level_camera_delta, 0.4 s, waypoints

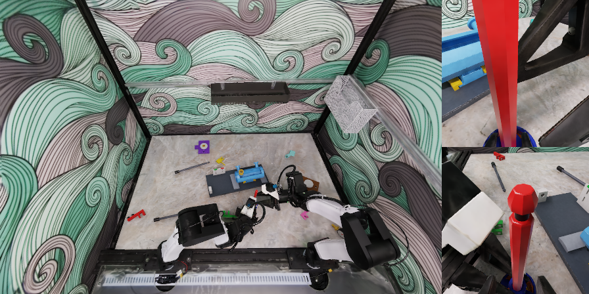R 155 791 341, -93 37 6, 7 0 100, 35. L 136 849 342, 49 23 84, 87 -2 -50, 21. Camera 905, -2 77 64, 100 2 0

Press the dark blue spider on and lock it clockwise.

R487507502500501500499 L498510498498501503489
